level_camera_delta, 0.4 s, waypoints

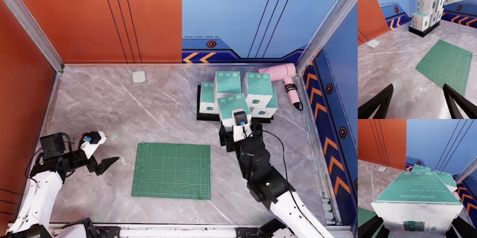R 176 703 332, -8 30 95, 97 -18 14, 81. L -258 817 283, 71 51 49, 57 -1 -82, 93. Camera 950, -1 90 44, 100 1 0

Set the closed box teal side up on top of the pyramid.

R531455525533518521494 L500500500500500500501
